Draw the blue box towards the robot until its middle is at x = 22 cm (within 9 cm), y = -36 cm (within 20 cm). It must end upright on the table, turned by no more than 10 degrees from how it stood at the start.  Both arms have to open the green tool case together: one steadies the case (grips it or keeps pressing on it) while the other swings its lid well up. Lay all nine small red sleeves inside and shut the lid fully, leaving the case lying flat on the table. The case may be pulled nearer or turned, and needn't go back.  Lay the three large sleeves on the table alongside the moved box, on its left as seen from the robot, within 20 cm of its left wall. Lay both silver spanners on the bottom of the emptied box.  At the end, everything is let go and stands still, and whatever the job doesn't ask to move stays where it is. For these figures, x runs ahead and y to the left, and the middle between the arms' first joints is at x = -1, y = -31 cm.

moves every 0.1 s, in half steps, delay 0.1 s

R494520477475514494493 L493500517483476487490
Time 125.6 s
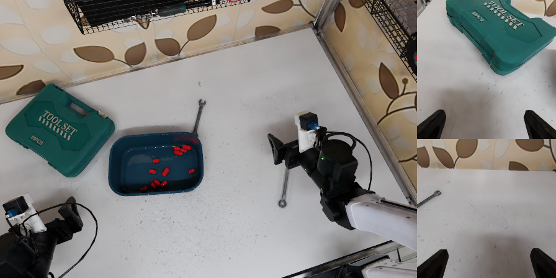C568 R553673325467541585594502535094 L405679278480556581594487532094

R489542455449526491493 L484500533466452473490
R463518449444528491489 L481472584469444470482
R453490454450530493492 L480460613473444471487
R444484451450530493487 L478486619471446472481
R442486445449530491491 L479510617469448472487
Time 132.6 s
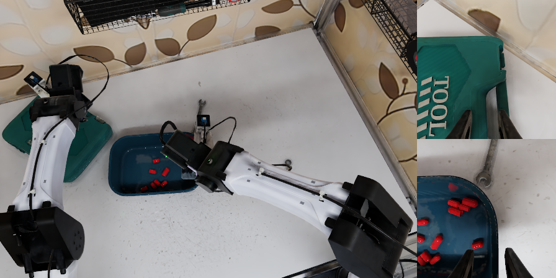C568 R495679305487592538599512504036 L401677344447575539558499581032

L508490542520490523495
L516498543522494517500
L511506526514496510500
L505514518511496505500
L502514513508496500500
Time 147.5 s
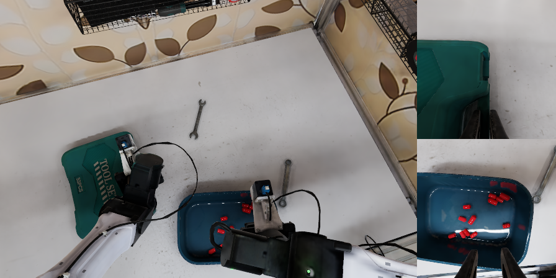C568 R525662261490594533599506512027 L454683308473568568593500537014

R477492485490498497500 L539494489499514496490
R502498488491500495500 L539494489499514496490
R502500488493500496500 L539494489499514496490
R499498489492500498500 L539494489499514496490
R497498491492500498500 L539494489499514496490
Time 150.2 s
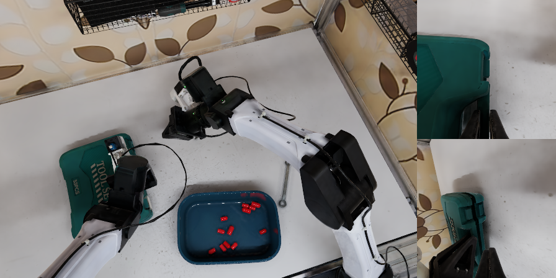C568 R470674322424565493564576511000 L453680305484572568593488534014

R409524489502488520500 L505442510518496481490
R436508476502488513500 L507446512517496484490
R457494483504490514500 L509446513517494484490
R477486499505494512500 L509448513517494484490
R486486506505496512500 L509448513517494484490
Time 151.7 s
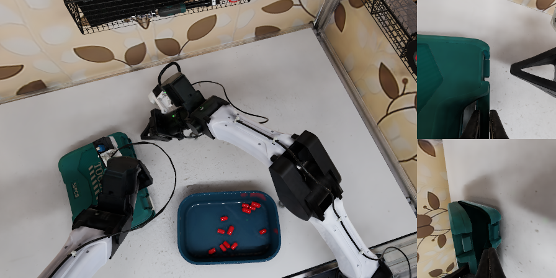C568 R457678322419557489555582515000 L452675305489570570590477537014

R502504499 L502482513508502502490
R502504499 L502482513508502502490
R502504499 L500482513508502502490
R501504498 L499486510506502502490
L500488508
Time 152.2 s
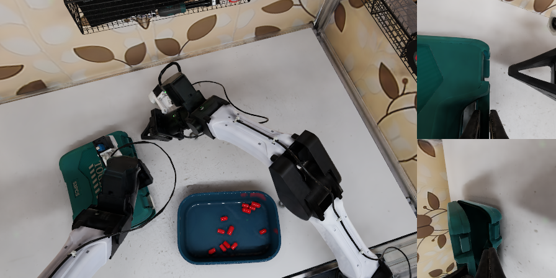C568 R457678322419557489556582515000 L453675305490569571590476536014

R502504499 L500488508
L500490506
R501504498 L499494504
R501504498
R501504498 L495502496
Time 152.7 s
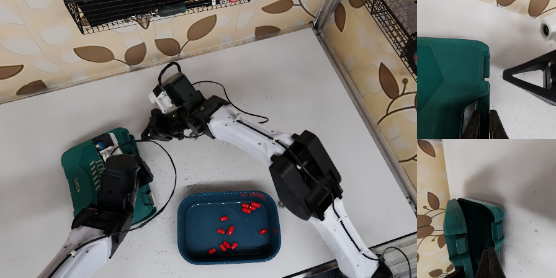C568 R457678322419557489556582515000 L453673307491567573590475535014

L495502496
R481516492 L497502497
R460528486499504498500 L497504495
R446528486 L497504497
R431512481 L497504497
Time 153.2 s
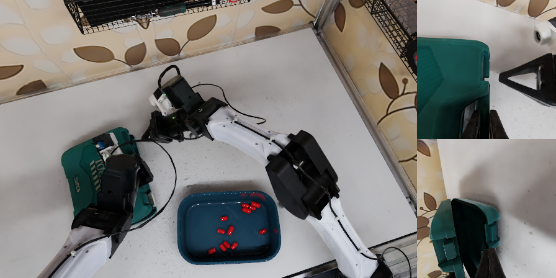C568 R456683321420559488558581513000 L453673307491567573590475535014

R423486485509500511500 L497504497
R420470494514500517500 L497504497
R437498495512498516500 L505504497
R450526493510498514500 L511504497
R465550483506496508500 L518504497499506498490
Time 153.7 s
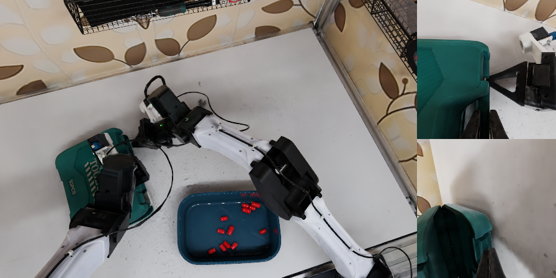C568 R448689320420559490558581513000 L450673307485567573589477539014

R473564477501496504500 L520504498499506496490
R477546474 L519502500499506496490
R482546471 L521502498499508496490
R484546470 L528494498501512484490
R487546469497498495500 L534484498502514471490
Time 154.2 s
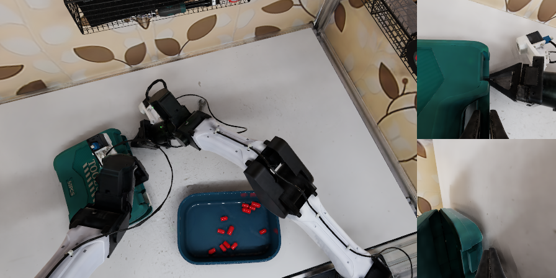C568 R446692322417555491554583515000 L449673307484567573589479540014

R487546469497498495500 L531466495508516461490
R487546469496498493500 L528452492511518449490
R487546467496498493500 L525442487514520440490
R487546467496498493500 L521436486516520434490
R487546467496498493500 L513430483520520429490
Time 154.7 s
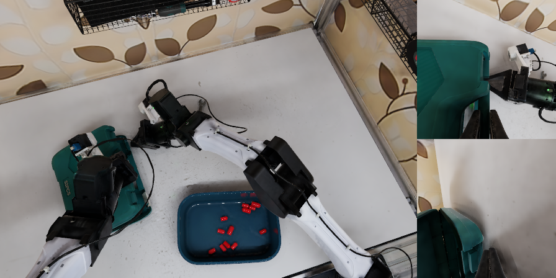C568 R446692322417555491553583516000 L446664305496564577585462536014

R487546467496498493500 L510424482523522425490
R487546467496498493500 L499418477526522420490
R487546467496498493500 L493412475529524419490
R487546467496498493500 L483408474531524418490
R487546467494498492500 L475410472533524418490
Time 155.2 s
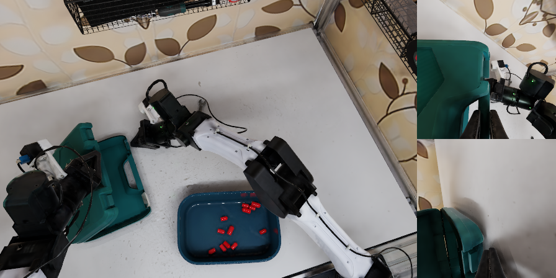C568 R446692322417555491553583516000 L436651301516549586566430528014

R490546465494498492500 L466416469535524421490
R490546465495498490500 L458418466535524425490
R490546464495498490500 L454428465536524429490
R490546464493498489500 L452436465534522435490
R490546464493498489500 L454452467533522441490
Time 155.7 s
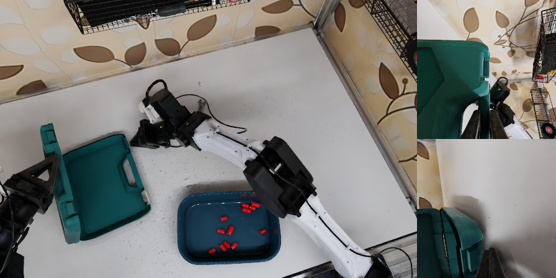C568 R445691323416554492552584517000 L420641295529524593533407513014

R492546464493496489500 L454464465530520444490
R493546462493496489500 L461482465523520451490
R493546462493496489500 L466496467516518455490
R495546463491496489500 L473516473505514462490
R495546463491496489500 L470538476497506463490
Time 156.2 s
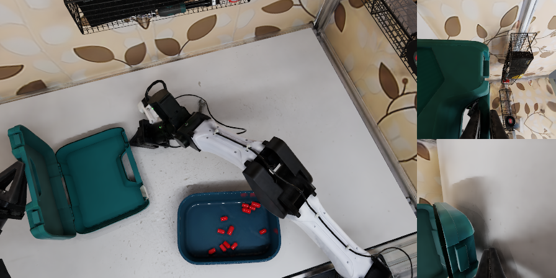C568 R445691323416554493552584517000 L408636291536499593508400495014

R497546463491496489500 L478542483491504468490
R497546463491496489500 L487542488487502473490
R498546464491496489500 L493540489486502477490
R498546464491496489500 L494542492484500478490
R498546464491496489500 L492544493484500476490
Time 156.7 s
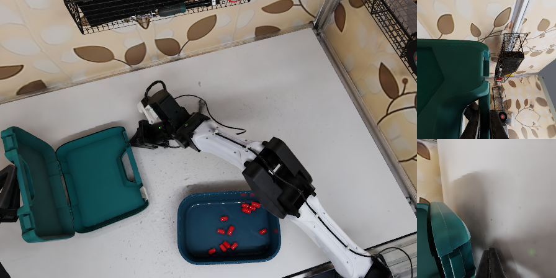C568 R445691323416554493552584517000 L406635289538493592503400491014

R498546464491496489500 L492546493482498476490
R498546464491496489500 L491544495482500478490
R500546466491496489500 L495542496483500480490
R501546469491498489500 L501538498484502483490
R501544469491498489500 L504532499487502488490
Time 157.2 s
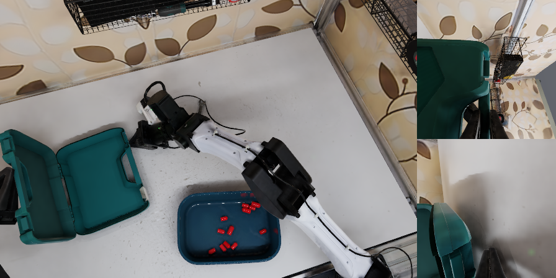C568 R444691322416553493552584518000 L404636289536492593499400492014

R501544469491498489500 L506532500487504488490
R501546469489498488500 L506532500487504488490
R517510486494498492500 L501552502479500487490
R532474506499500498500 L496570505470496489490
R552460499497500495500 L498562520468494503490
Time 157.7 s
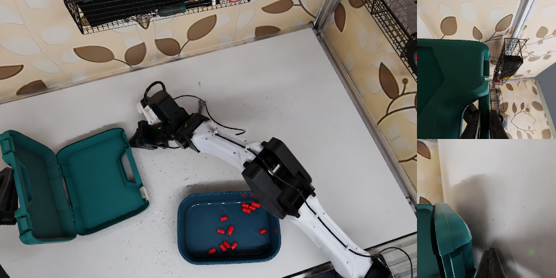C568 R444691322416553493551584518000 L403637289535493593497400493014

R572444497494502492500 L502548534468494517490
R582428500492504491500 L521544536469494534490
R582414506496506493500 L527546533466490542490
R573398516501508498500 L535550529466484550490
R563384528507508504500 L537552528464482558490
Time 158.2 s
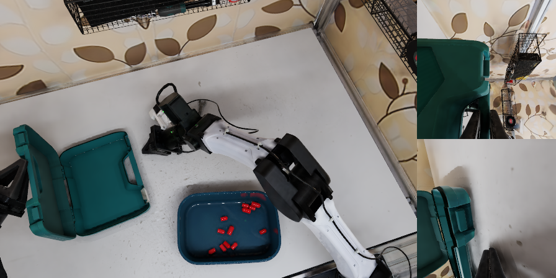C568 R456691316421560488559580511000 L410639294537508592510401504014

R536386534511506512500 L541556531463480568490
R515394534514504515500 L543558532463478574490
R503406530516502515500 L544564532463478581490
R503414526514502515500 L543566530464478583490
R503414526514502515500 L545572524465480586490
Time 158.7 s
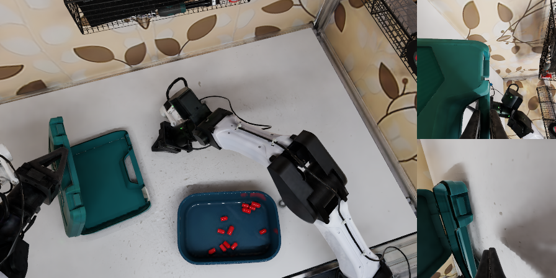C568 R462688317423562488562578507000 L427644301529534590545413518014

R500412527514502515500 L549574519467482586490
R498414527514502515500 L550580513470486585490
R497428522513502512500 L548584513472490585490
R496454513510500509500 L541586508475490582490
R494480505505498506500 L536586505476492578490
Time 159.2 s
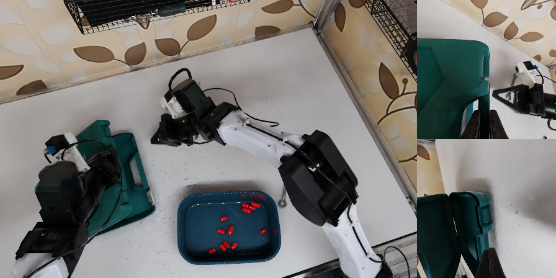C568 R463677320419558493558581511000 L449661305508560580582451528014

R494500500 L524582503478490571490
R496504501 L516576503483490564490
R496504501 L503566505486488554490
R496506501 L499558504487490548490
R498506501 L497548503489492536490
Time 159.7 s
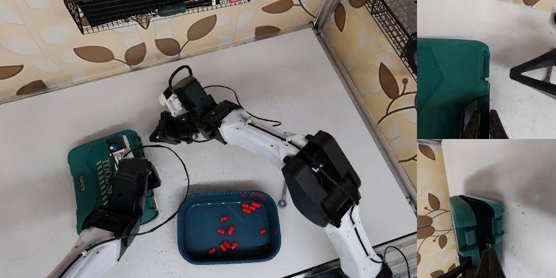C568 R463676320419558492557581512000 L458677305489568572594485529014

R498506501 L499540504491494529490
R498506501 L497520503495494517490
R500508500 L496508501497494510490
R500510500 L494502500498494506490
R502514499 L494502500498494506490
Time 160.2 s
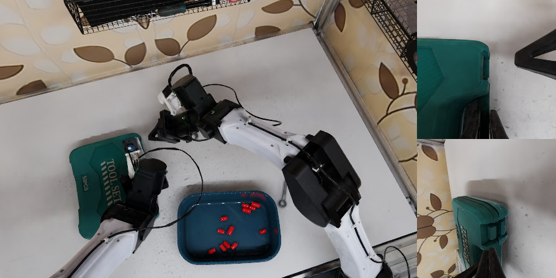C568 R462675321418557493556582513000 L459683306480569570595498530014

R501514498 L494502500498494506490
R501512498 L494502500498494506490
R501512498 L494502500498496506490
R502508499 L494502498496496505490
R502504501 L492502498496496505490
L492502498
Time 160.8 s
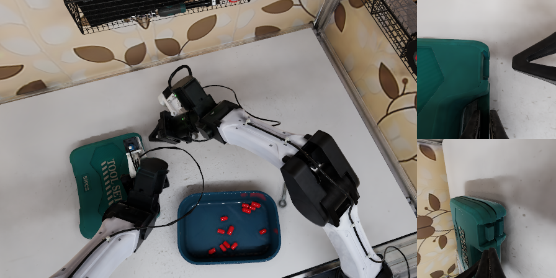C568 R462677320418557493556582512000 L459683306479569569595498531014

L492502498
L490502497
L491502495
L491502495
L491502495
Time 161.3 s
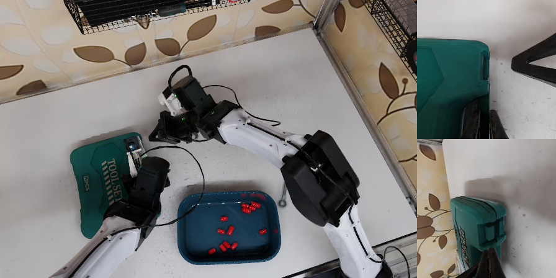C568 R462677320418557493556582513000 L459683306478569569595498531014

L493502496
L493502496
L493502496
L493502496
L493502496
L493502496
L493502496
L492500498
L494500498
L494500498
L507490498502502488490
L517480499504506474490
L511458497507506464490
L507436496512506455490
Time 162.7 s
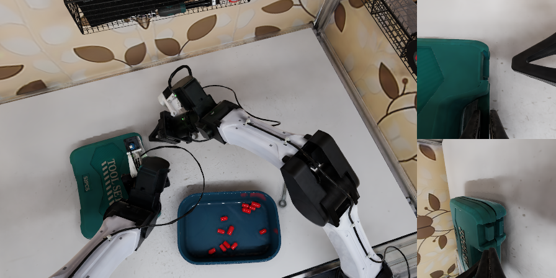C568 R462677320418557493556582513000 L459683306479570569595498531014

R480510496500502500500 L498426499516502455490
R461520492500504500500 L494422506520498456490
R449526491 L504436514519500466490
R440524486 L513446519519502472490
R442518484 L519454520518502476490
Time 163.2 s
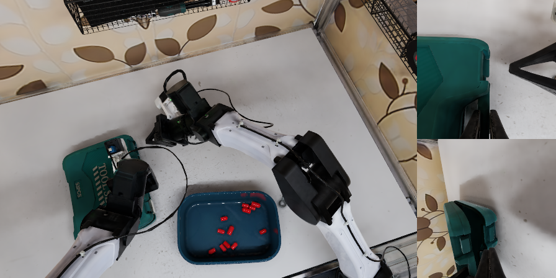C568 R458681319419558491557581511000 L455677303487572568594486533014

R447512490503504503500 L521456521517502478490
R464502502503504503500 L521456521517504478490
R477496508503506503500 L521456521517504478490
R483516514505506504500 L519458520517502478490
R481538515508506507500 L519464518516502482490
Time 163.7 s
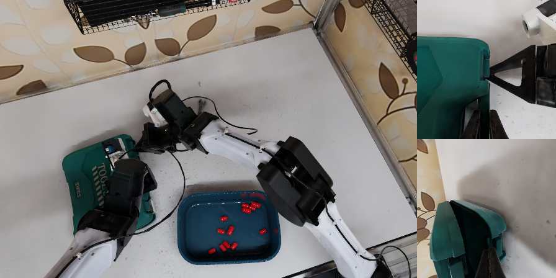C568 R451684316419557490556582512000 L455676303489572569593483533014

R483566509505506504500 L519470518514504488490
R494594500499506496500 L519476518513504491490
R503586497495508490500 L518480516511504493490
R512584495493508483500 L516482517511504493490
R519584493490510478500 L512482516510504495490
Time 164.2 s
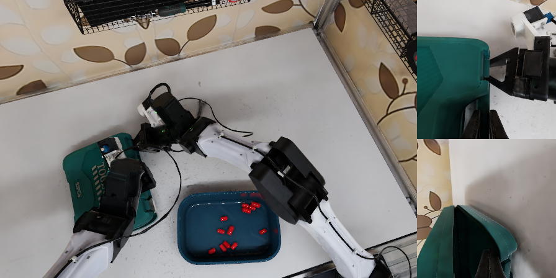C568 R446685318413549491547586518000 L455674303491570570592479533014

R521586492490510478500 L510484514509504497490
R524584489488508478500 L509488511507504498490
R522584488489508476500 L508490509504502499490
R523584486488508478500 L505492506
R525582487488508478500 L503494505
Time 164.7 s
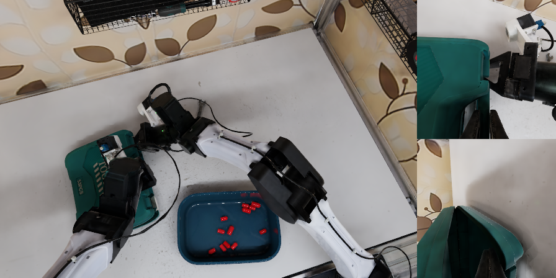C568 R446686318413549493547586518000 L456673305493568573591475532014

R523582486488508478500 L503494505
R523582486488506478500 L503494505
R523582486488506478500 L503494505
R523582486488508478500 L503494505
R523582486490506478500 L503494505
R523582486490506478500 L501494504
R523582486488506478500 L501496504
R523580486488506478500 L499496502
R524580484488506478500
R524580484488506478500
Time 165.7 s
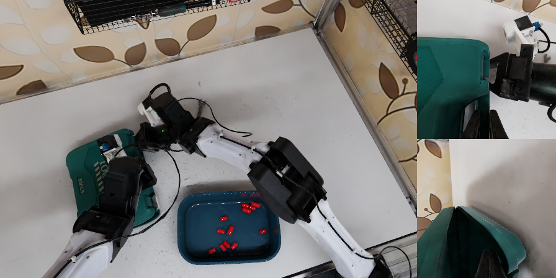C568 R446686319413549493547586518000 L456672305494568573591474532014

R524580484488506478500
R524580484488506478500 L504490499502504492490
R524580484488506478500 L509480497504506480490
R524580484488506478500 L506464495507508469490
R524580484488506478500 L503446490509510457490
R524578484490506478500 L494434486512510447490
R524576484490504478500 L486432477513510443490
R522572484491504481500 L479428473514510440490
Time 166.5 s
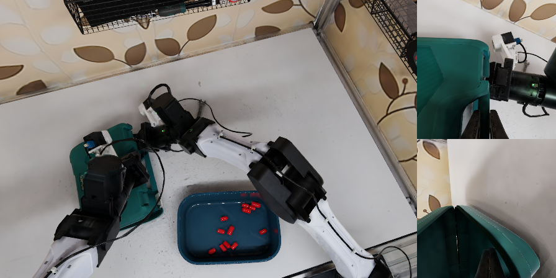C568 R446687319413550494548586517000 L456663306508563577585456527014

R522572484491504481500 L475424472517512436490
R522572484491504481500 L466420469520512433490
R522572484491504481500 L461418465521514431490
R522572484491504481500 L450416464525514430490
R522572484491504481500 L445416462527514431490
